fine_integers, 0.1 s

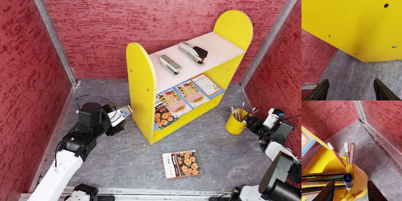R 357 -461 137, 88 -6 -47, -29 -85 -44, 49. L 298 192 258, 79 -40 -47, -61 -52 -60, 67. Camera -133 64 871, 64 -1 -77, 1 -100 2
35690,-46081,13748,-24000,7275,-14723,4885,29810,19197,25839,-21222,14626,-15412,6748

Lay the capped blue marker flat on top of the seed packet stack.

36892,-46264,13944,-23845,7376,-15126,4582,29801,19201,25855,-21226,14621,-15415,6755
